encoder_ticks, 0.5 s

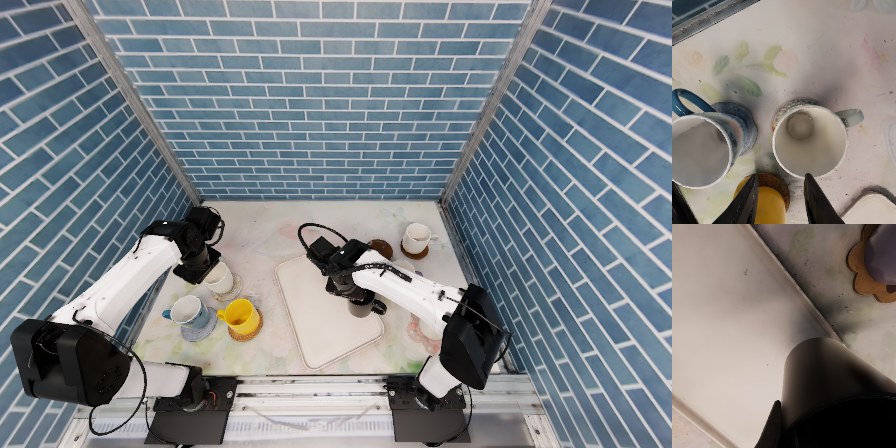R joints 48 94 77 -69 13 63, 238 -103 141, 20 -10 -97, -29 -96 4, 6. L joints -6 85 73 -72 -19 -71, 280 325 172, 14 32 -94, 91 -42 0, 34. Camera -56 -60 801, 64 -1 -77, -1 -100 1
2597,3122,2927,1266,2195,2764,6,1980,3013,2878,1233,1835,1246,34

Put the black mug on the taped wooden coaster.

2357,3361,3306,1240,2105,2188,0,2026,2972,2827,1285,2018,1872,35
